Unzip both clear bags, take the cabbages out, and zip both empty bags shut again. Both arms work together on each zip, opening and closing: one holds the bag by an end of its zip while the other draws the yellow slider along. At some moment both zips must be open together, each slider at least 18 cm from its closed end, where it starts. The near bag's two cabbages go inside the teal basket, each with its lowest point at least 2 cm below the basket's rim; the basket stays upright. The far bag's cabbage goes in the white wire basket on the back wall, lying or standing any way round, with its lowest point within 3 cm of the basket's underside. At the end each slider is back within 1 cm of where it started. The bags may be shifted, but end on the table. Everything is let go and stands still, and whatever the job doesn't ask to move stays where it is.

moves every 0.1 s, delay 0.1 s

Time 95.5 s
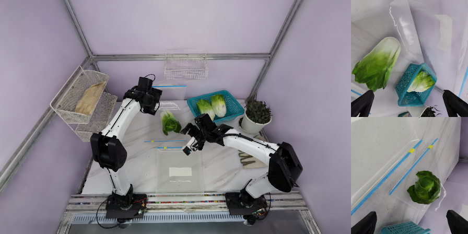C551 R514683361445576535436435540093 L474657403526575561534434567094

L509523472498514515500
L506521478498512514500
L504525482497513515500
L501526487497515517500
L499532492496517519500
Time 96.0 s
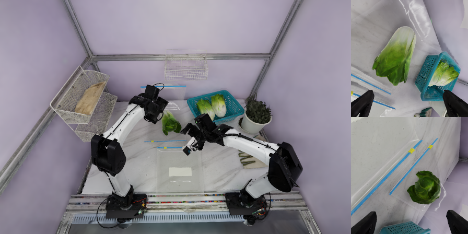C551 R514683361445576535436435540093 L478666394523582553555444562094

L498540496494519521500
L498547502492519522500
L498551505491520523500
L500544516492519522500
L502531525494518519500
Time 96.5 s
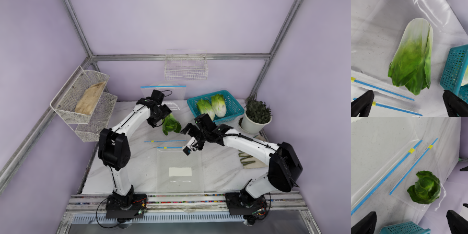C551 R514683361445576535436435540093 L478681394515590541578464551094

L502518525497514515500
L500512521497512512500
L499510516497509511500
L499508517497507509500
L498510514496506509500
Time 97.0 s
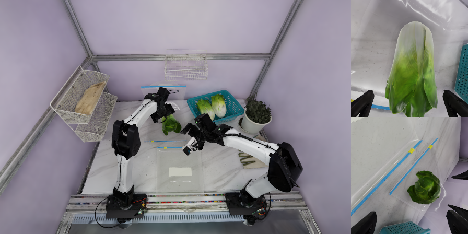C551 R514683361445576535436435540093 L481686405509593537589476539094

L497511510496505508500
L496511507496504507500
L496511505496503507500
L496510506496503506500
L497510507497502506500
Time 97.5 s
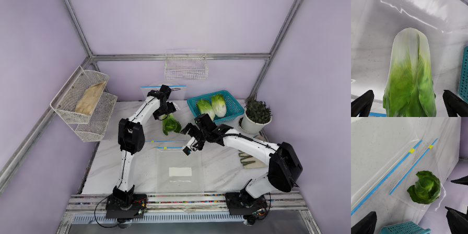C551 R514683361445576535436435540093 L482687410506594535592481534094

L496510506497502506500
L496510503497502505500
L495509501497501505500
L496508499497501504500
L496508500498500504500
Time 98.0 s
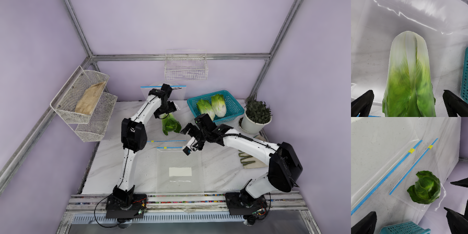C551 R514683361445576535436435540093 L482688412505594534593484532094

L496508500498500504500
L496509500498500503500
L497508500498500503500
L498505500
hold
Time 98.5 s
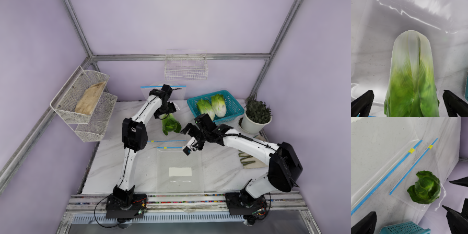C551 R514683361445576535436435540093 L482690412502595532594487533094

hold
L500498500
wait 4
L502512507501500499500
L504526514501500498500
L504529515
L506539514499500497500
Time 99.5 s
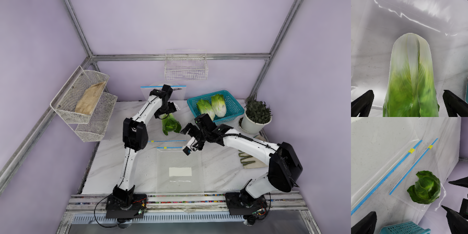C551 R514683361445576535436435540093 L482692414502594533594486532094

L505541513499500497500
L504531510500500497500
L504527509501500496500
L505525507501500495500
L504520506501500495500
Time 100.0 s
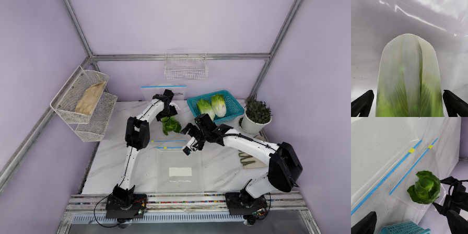C551 R514683361445576535436435540093 L484703417503594533594486532094

L503517505501499495500
L503516504501499495500
L502514502500499496500
L502510501500499497500
L501506501500499497495
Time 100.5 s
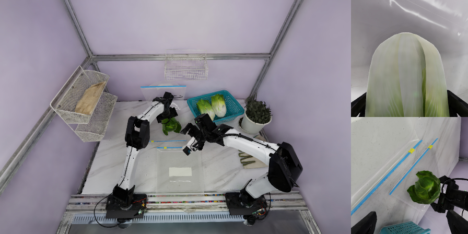C551 R514683361445576535436435540093 L484708418506594534593483532094

L501506500499499497495
L500507499499499498491
L500507499499499498491
L499506499499499498491
L500503499499499498491
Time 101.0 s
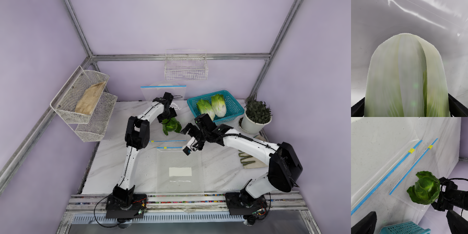C551 R514683361445576535436435540093 L485709418507594534593482532081

L501500500500500499491
L501499500500500499491
L501499500500500500491
L501499500500500500491
L501499500500500500491
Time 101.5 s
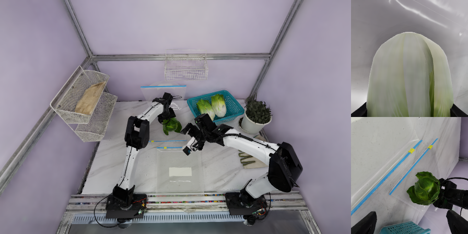C551 R514683361445576535436435540093 L485709418508594534592480533067

L501499500500500500491
L501500500500500500495
L501499500500500500495
L500499500500500500495
L500500500500501500506
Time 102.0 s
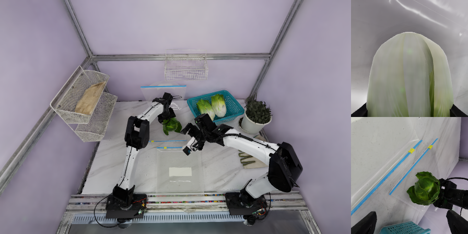C551 R514683361445576535436435540093 L485709418508594534592480533066

L500495499501505501500
L500491499501508502500
L499489498501510503500
L499487498501511503500
L498486498502516504500
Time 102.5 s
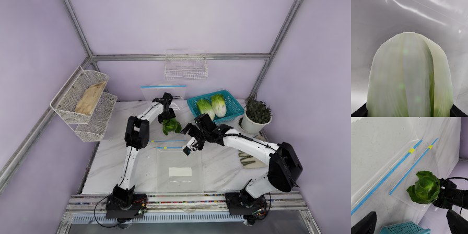C551 R514683361445576535436435540093 L485709418508594533594482528066

L498486498503520505500
L497486498504524505500
L496486498504526506500
L495486497504527506500
L494487496504528507500
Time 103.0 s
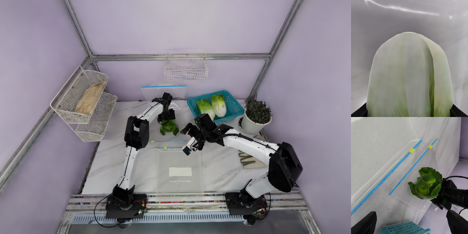C551 R514683361445576535436435540093 L486709418512594532599486505066

L493487495504528507500
L492487494504528507500
L492487495504521505500
L493488497503513504500
L494488498503507502500
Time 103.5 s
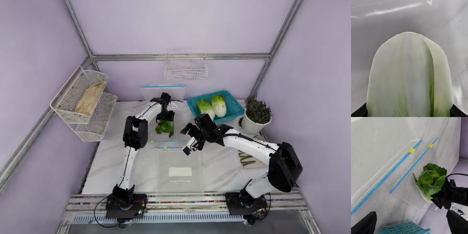C551 R514683361445576535436435540093 L485709417516594530597492476066

L495488499503504502500
L495488499502503501500
L495487499502502501500
L495488499
L496489499
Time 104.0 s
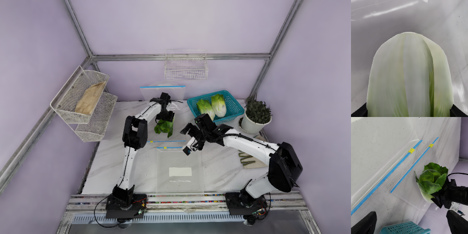C551 R514683361445576535436435540093 L485709416516594530595493471066

L499490501
L501493502
L501497502
L501499501
L501498501
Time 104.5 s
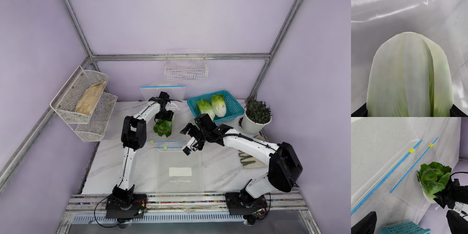C551 R514683361445576535436435540093 L483706416515594531595494471066

L502499501
L502499501
L501499501
L501499501
L501499501
L502499501
L501499501
L501499502
L500499501501507501500
L500499500502515503500
L500506499502520505500
L499512498502523505500
L499512498501518503500
L499512497500512502500
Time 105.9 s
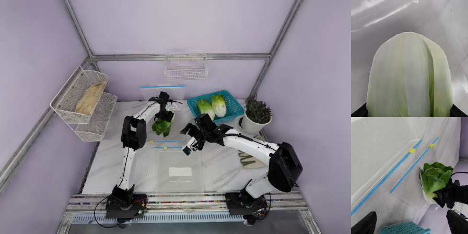C551 R514683361445576535436435540093 L484707416516594531589500455066

L499509497499507501529
L500507498499504500529
L500507497499503499517
L500507497
L499506497
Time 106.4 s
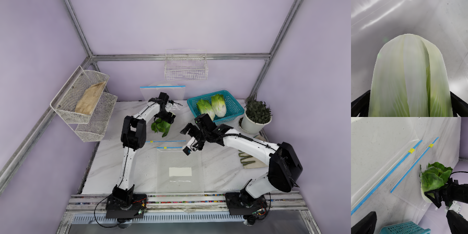C551 R514683361445576535436435540093 L484708416517594531586501449094

L499503498
L500502499
L500502499
L500486498
L499471497
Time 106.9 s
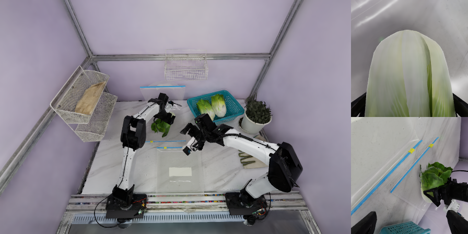C551 R514683361445576535436435540093 L483709416518594530585500448094

L498463497
L495454493
L491452485
L488458481
L484467474
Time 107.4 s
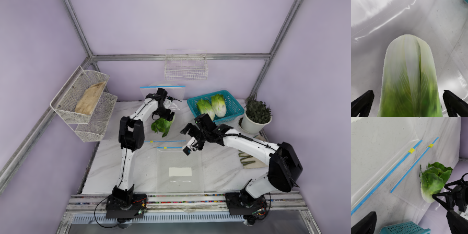C551 R514683361445576535436435540093 L482696414519593531585500448094

L481478467
L481488465497499501500
R493504513 L480495466
R487506526 L481499468
R482508535 L480502467
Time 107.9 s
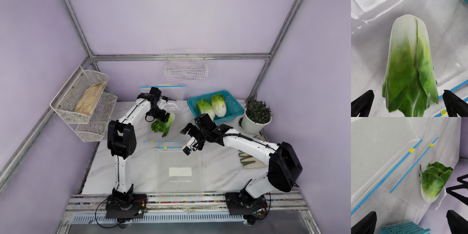C551 R514683362445576535436435541093 L475687401518594530586500449094

R479508540501498501500 L478498469
R477506540501497501500 L477495472
R477505537501496502500 L478495475
R477506537501496502500 L474493478501497497500
R477508536500496501500 L471491481501494495500
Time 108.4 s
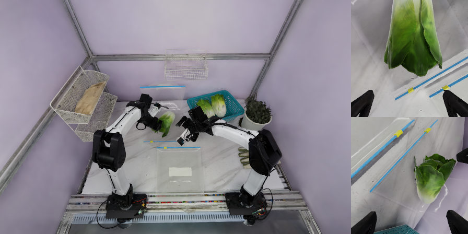C551 R507687378446576536436436542093 L464686387518594530586500450094

R478508535500496501500 L471492482500493494500
R478510534499496501500 L470490484500492493500
R481513531498496500500 L471490484499493492500
R482514529497496500500 L472491484497493493500
R487514519497496499500 L482495486496496494500
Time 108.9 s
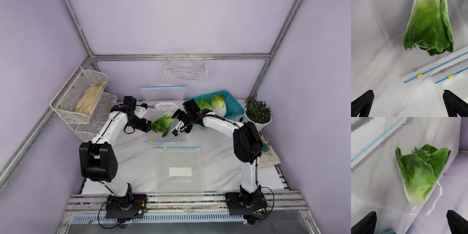C551 R499689393445575537437433539093 L450680380521591535592494461094

R489513514497496499500 L495501490496499496500
R490513511497496499500 L503504493496501497500
R489512512497497500500 L504505494496501498500
R491514511497497499500 L503505495497501499500
R493514508496497499500 L502505496497501500500
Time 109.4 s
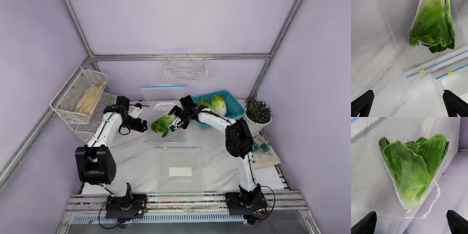C551 R495690401444574537436433538093 L446678379523591535593490463094

R494513507497497499500 L502505496497501500500
R494513506497497499500 L502504497
R494513505497497499500 L501503498
R494513506497497499500 L501503499
R495513504496497499500 L501503500
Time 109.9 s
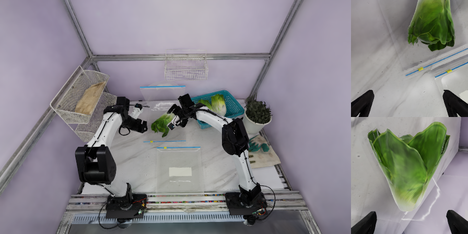C551 R493691405444574536436433538093 L446679377524591534592490463094

R497512502496498499500 L501502501
R498512499496498499500 L500502501
R498513497497498499500 L500502501
R497512498497498500500 L500502501
R497512498497498500500 L500502501
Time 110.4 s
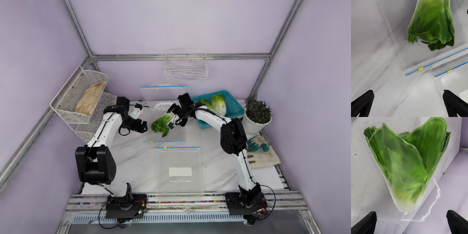C551 R493691406444575536436434539093 L446679377524591533592489463094

R497511498497498500500
R498507499
hold
R500497500
R500497501
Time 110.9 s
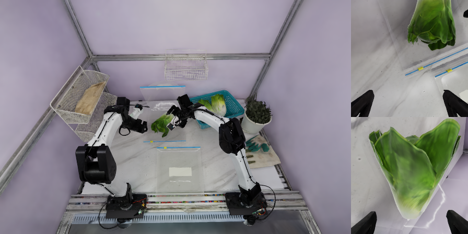C551 R492695405444576532435435539093 L446680377524592533592489463094

hold
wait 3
R493510507501499500500
R487519513
R486522513
R486527511499498499500
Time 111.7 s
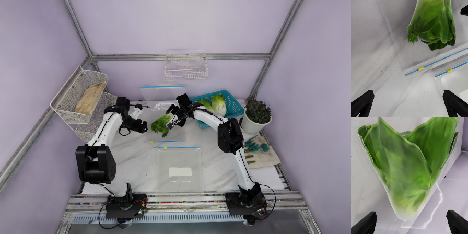C551 R491696408443575533435434538093 L446680377524592533592489463094

R487522509
R487516510
R491513504
R491513501499498500500
R491513500
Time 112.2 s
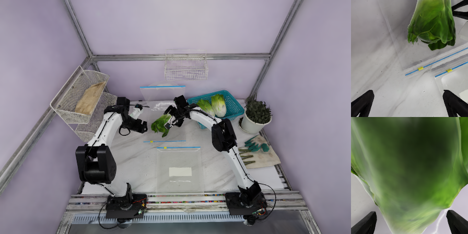C551 R487703413443575533435434538093 L446680377524592533592489463094

R490513500
R491514499499498499500
R492513497
R491512497499497499500
R490513496499496499500
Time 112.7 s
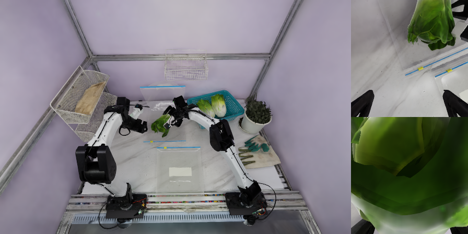C551 R485706415443575532435434537093 L446680377524592533592489463094

R491511496499497499500
R493510494498497499500
R494509493
R494507493499498499495
R494507494499499499495
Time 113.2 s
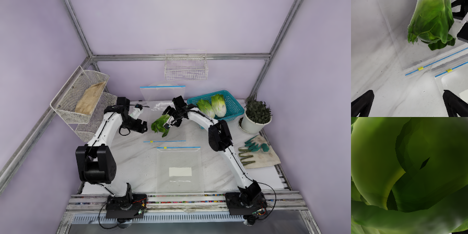C551 R484707416442575531434434536093 L446680377524592533592489463094

R495508494499499499491
R496508494499499499491
R498507496499500499491
R500506498499500499491
R501506500499500499491
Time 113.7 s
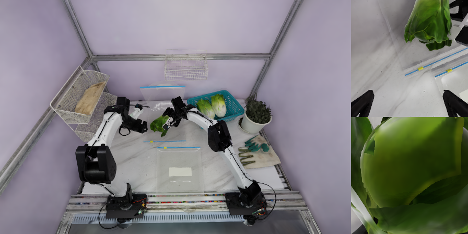C551 R483707414442575530433434535078 L446680377524592533592489463094

R502505500499500500491
R501502500500500500491
R501502500500500500491
R502501500499501500491
R502501499499501499491
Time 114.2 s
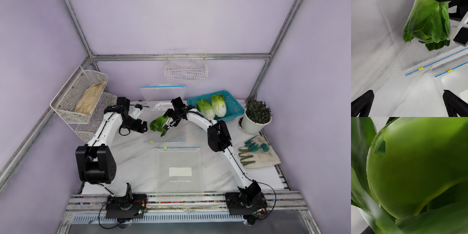C551 R482708414442575530433434535065 L446680377524591533592489463094

R502501499499500499495
R502501499499500499495
R502501499499500499495
R502501499499500499506
R502501499
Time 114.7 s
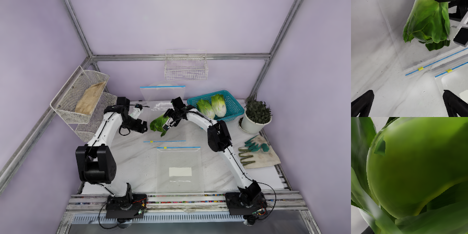C551 R482708414442575530433434535064 L446680377524591533592489463094

R502501500
R502501499
R502501500
hold
hold
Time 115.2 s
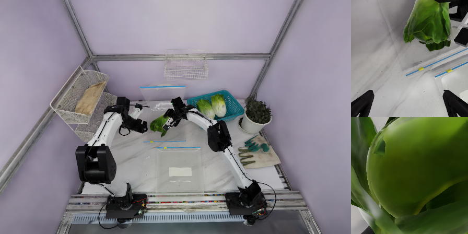C551 R483708414442576529433435535064 L446680377524591533592489463094

hold
hold
hold
R499486499 L502496501500494496495
R499472496 L504491503499489492495
R501459493 L506487504499485489491
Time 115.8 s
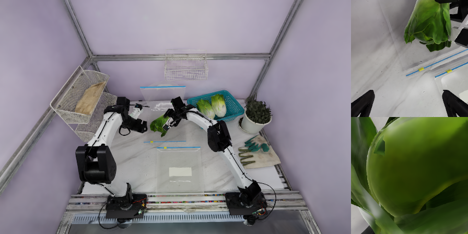C551 R483708413443577528432436536064 L446680378524591533593488465091

R502449493502501502500 L508484504500483487491
R506443487504505511500 L509485503499482486491
R511435482505509519500 L509484502499481485491
R514425479507512527500 L509481502500481485491
R501425496510509527500 L507482501501486489491
